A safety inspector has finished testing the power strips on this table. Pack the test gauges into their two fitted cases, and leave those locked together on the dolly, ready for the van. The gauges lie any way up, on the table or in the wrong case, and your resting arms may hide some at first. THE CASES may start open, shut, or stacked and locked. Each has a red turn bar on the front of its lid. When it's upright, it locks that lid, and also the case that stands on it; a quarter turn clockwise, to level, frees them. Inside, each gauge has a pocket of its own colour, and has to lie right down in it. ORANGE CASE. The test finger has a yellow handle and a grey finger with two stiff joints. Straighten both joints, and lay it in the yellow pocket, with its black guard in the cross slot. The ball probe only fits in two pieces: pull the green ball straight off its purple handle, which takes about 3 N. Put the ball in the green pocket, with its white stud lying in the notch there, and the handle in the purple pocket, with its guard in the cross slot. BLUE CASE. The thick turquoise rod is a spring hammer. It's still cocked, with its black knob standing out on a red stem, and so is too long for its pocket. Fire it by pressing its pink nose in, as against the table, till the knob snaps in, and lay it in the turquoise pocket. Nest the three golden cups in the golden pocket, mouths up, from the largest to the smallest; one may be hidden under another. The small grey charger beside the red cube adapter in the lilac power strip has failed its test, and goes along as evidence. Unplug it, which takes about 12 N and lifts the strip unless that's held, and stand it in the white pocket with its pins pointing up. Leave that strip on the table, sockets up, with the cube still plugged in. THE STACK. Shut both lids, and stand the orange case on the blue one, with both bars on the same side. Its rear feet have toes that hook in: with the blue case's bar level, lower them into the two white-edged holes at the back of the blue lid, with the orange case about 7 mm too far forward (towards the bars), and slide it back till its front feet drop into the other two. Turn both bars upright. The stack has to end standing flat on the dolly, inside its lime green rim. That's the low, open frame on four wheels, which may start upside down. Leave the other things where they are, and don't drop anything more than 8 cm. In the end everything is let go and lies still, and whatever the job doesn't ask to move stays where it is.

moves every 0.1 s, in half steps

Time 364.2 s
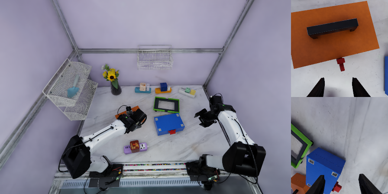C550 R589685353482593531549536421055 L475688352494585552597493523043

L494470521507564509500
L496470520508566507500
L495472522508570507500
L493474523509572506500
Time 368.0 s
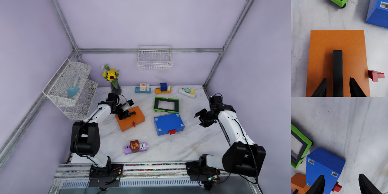C550 R589685353482593531549536421055 L468691372555579527546499411035

L501530503498494504500
L501532503498494506500
L500534504498494506500
L499532502498494506500
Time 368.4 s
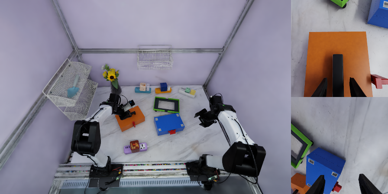C550 R589685353482593531549536421055 L470694373555579528546499411035

L496528500496494505500
L492522499496494505500
L492520499498494504500
L493516497498496504500
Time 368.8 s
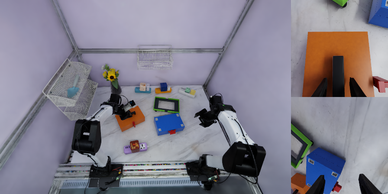C550 R589685353482593531549536421055 L470695374555579528546499411035

L491516496498496504500
L493514495498496504500
L494508498
L496504500
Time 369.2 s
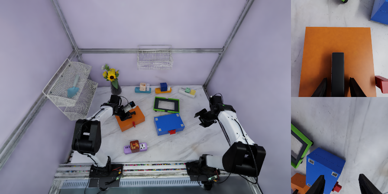C550 R589685353482593531549536421055 L469697373553580528547499412035

hold
hold
hold
hold
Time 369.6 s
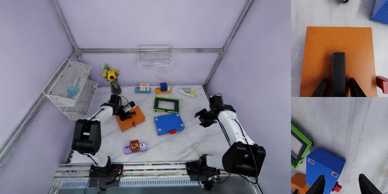C550 R589685353482593531549536421055 L469697373553580528548499412035

L500498500500500500465
L501498498500500500465
L501498498500500500485
L500498500500500500485
L500498500500500500485
hold
L501472498
L503446499
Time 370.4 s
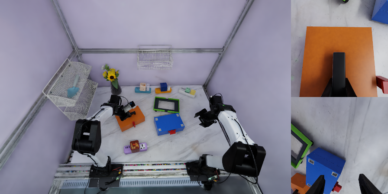C550 R589685353482593531549536421055 L469697373553580528548499412016

L505422498
L508400501
L526384506508504497490
L539372510514506493490
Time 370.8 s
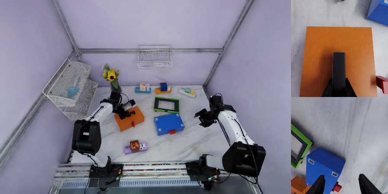C550 R589685353482593531549536421055 L469691371549584522548495413016

L561374505515508491490
L574380498513508490490
L585394492511510489490
L590404491509510489490
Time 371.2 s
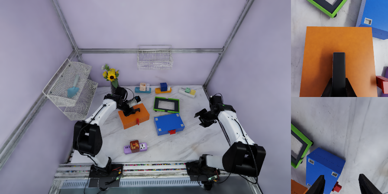C550 R589685353482593531549536421055 L480680370551584520543495410016

L577416497511506489490
L577426501511506489490
L583434503509506489490
L583440508509506489490
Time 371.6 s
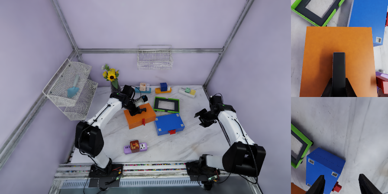C550 R589685353482593531549536421055 L491675366552584517539494408016

L592448507509506489490
L595454506509506489490
L596454509510506487490
L600454508510508487490
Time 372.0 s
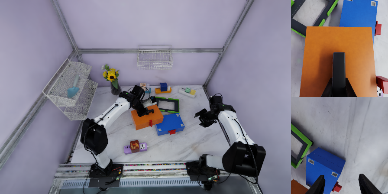C550 R589685353482593531549536421055 L504674363552584512534492406016

L603452512510508485490
L603450512510508485490
L607452509511508483490
L607452507511508483490
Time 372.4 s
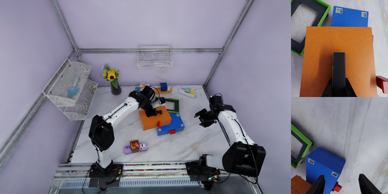C550 R589685353482593531549536421055 L518675362553584509529491405016

L606452504509508482490
L607450507509508482490
L601450507509506482490
L590450506509506484490
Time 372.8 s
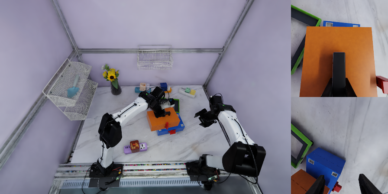C550 R589685353482593531549536421055 L532675360554584506525490404016

L575452507509504484490
L562456508509504484490
L552460510509504484490
L547460511509504484490
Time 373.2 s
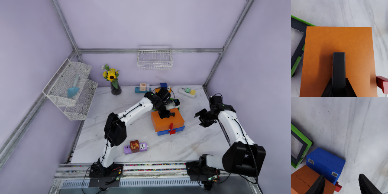C550 R589685353482593531549536421055 L539676359554584504523489403016

L547458511509504484490
L543456511511502483490
L537458511511502483490
L531464513511502483490
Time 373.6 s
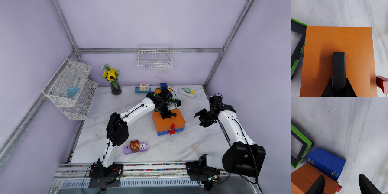C550 R589685353482593531549536421055 L541677358554584503522489403016

L529470514511502483490
L529474514511502483490
L529472514511502483490
L526472511509502484490
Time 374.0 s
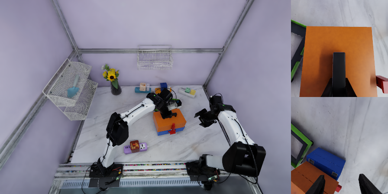C550 R589685353482593531549536421055 L542677359555583504522490403016

L523470507508502486490
L521468506508502486490
L521468506508502486490
L521468506508502486490
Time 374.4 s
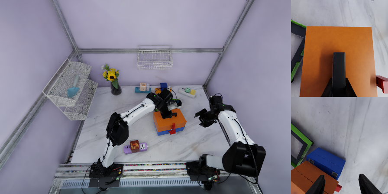C550 R589685353482593531549536421055 L542677359556583505522491403016

L519468506507502488490
L517470505507502488490
L514472503505502489490
L509474504504502491490
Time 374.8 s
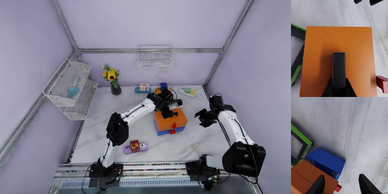C550 R589685353482593531549536421055 L544676360558581506522492403016

L506478500503502493490
L503480499
L502482501
L500482500
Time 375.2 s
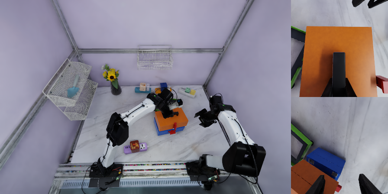C550 R589685353482593531549536421055 L545676360559580506521491403016

L500484500
L500484500
L499484502
L499486502
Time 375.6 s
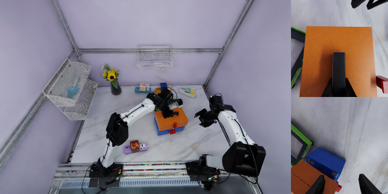C550 R589685353482593531549536421055 L545675360560580506521492403016

L500490500
L500494500
hold
hold
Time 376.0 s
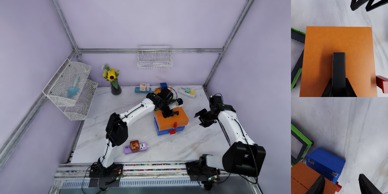C550 R589685353482593531549536421055 L545674360560580507521492403016

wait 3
L500510500498500504490
L498516499
L498520499496500505490
L496530498496500505490
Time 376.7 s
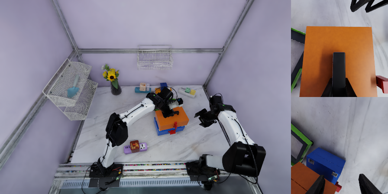C550 R589685353482593531549536421055 L545673360561579507521492403016

L496534498495502507490
L495540496493502508490
L495540496493502506490
L497540497493502508490
L497540497493502508490
L497540497494502509490
L497540497494500509490
L497540497494500509490
L494540498493500508490
L494538498494500509490
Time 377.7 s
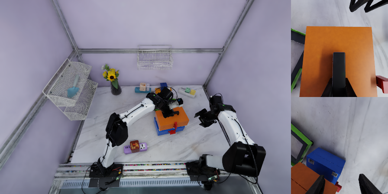C550 R589685353482593531549536421055 L545673360561579506520492402016

L496538498495500507490
L497532497495500507490
L498522499
L501506503
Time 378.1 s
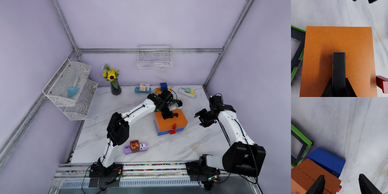C550 R589685353482593531549536421055 L544678359558581504520490403016

L501496503
L499494502
L499494502
L499494502
L499494502
L499494502
L500494500
L500494500
L500496500
L499496502
L498496504
L498496504501500498490
L500496504
L501500503
L501502503
L501506503
L501510503
L501510503
L499508502
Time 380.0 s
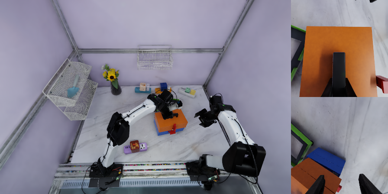C550 R589685353482593531549536421055 L544679359558581504520490403016

hold
hold
hold
hold
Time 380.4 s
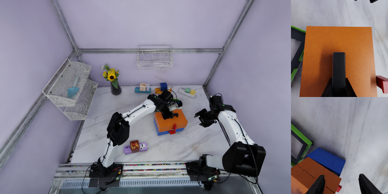C550 R589685353482593531549536421055 L545679360558581504520490402016

hold
hold
L498502499499500497490
L496504498
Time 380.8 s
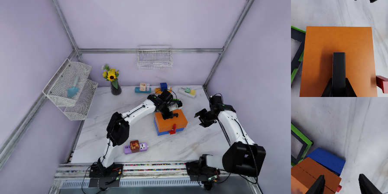C550 R589685353482593531549536421055 L545680360559581504520491402016

L496504498501500498490
L498504499
L498504499
L497504501
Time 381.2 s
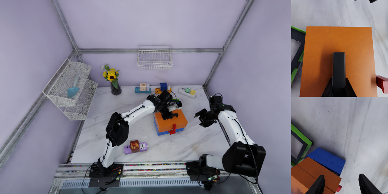C550 R589685353482593531549536421055 L544680360560580505520491402016

L496504505
L497504507
L496504509
L495504511
L495504513
L493504517
L496504516
L496506516
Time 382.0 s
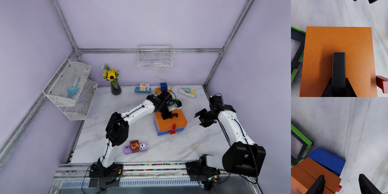C550 R589685353482593531549536421055 L544680360560580504519490402016

L496506516
L496506516
L496506516
L500506511
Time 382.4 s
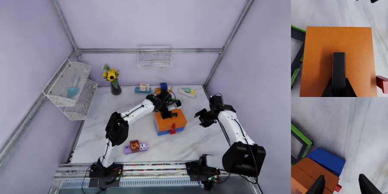C550 R589685353482593531549536421055 L544680361560580504519491402016

L501506507
L501504507
L500504506
L498504504
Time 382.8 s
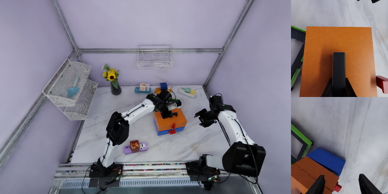C550 R589685353482593531549536421055 L544680361560580504519491402016

L499504502
L499504502
L499504502
L499504502
L497504501
L497504501
L497504501
L497504501
L497504501
L498504499502498501490
L499506497504498502490
L499508497506498500490
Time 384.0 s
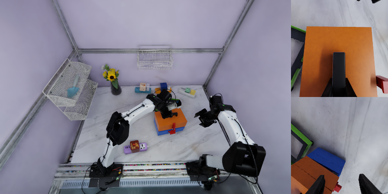C550 R589685353482593531549536421055 L544680361560580504519491402016

L500508496508498501490
L500508496510498502490
L500510494511498505490
L500510494511498505490
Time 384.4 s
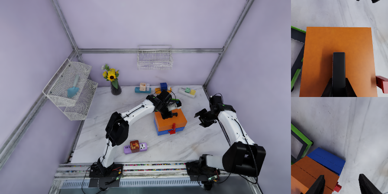C550 R589685353482593531549536421055 L544680361560580506519493402016

L500510494514498503490
L500508494511498505490
L500508496509498504490
L500506496506498502490
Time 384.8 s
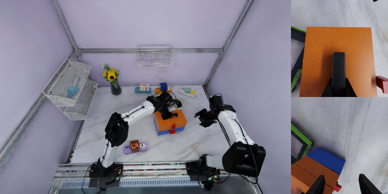C550 R589685353482593531549536421055 L544680361560580509519496402016

L500506496506498502490
L497506497
L499504497
hold
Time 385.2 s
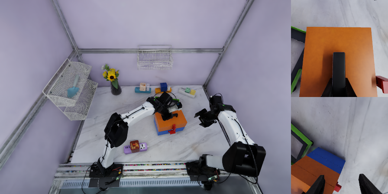C550 R589685353482593531549536421055 L544681360560580511520499402016

hold
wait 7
R492500471
R485500442501498498500
R480500423
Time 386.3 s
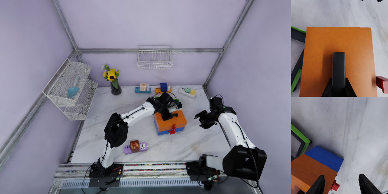C550 R588685349482593532549537421055 L544681360559580511520499402016

R470498414507494494500
R461502415508488490500
R467508433506490490500
R472508446508490486500
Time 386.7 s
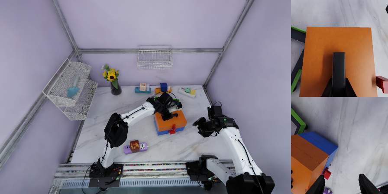C550 R582684337482591537555541428055 L544681360559580511520499402016

R474510457511490483500
R470510462515486480500
R472506469520486478500
R478504480521488476500
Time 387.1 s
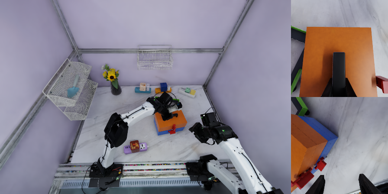C550 R574684330483589542568542439055 L544681360559580511520499402016

R481508488522492477500
R484506496524494477500
R487504501526494478500
R486504503529494477500
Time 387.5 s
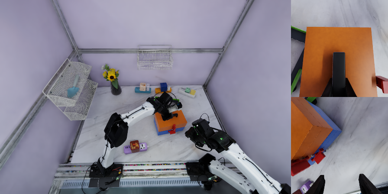C550 R569685326485586548578540453055 L544681360559580511520499402016

R484502507531494478500
R484506508535492478500
R483506515538492476500
R484510519542490476500
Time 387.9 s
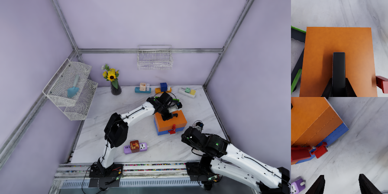C550 R563688324487581557588536469055 L544681360559580511520499402016

R482508523542488476500
R481512527545486475500
R479510530544484477500
R476510531546482478500
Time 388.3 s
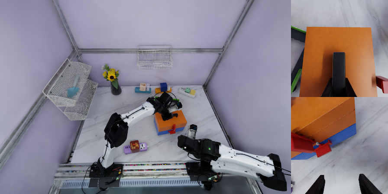C550 R559692325489573567595528485055 L544681360559580511520499402016

R474508533546478478500
R470508531547476476500
R471506529544476477500
R479496526536484485500
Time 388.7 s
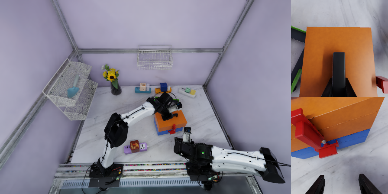C550 R555697328487563576598517502055 L544681360559580511520499402016

R480492522533484488500
R481490520531486489500
R482496517529486486500
R488494514523490490500
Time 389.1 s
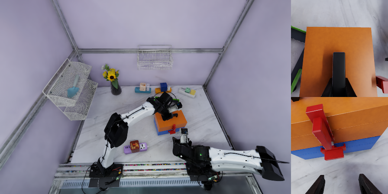C550 R552698330484556581599511512055 L544681360559580511520499402016

R488494514523492490500
R488494514523490490500
R488498513524490488500
R488498513523490490500
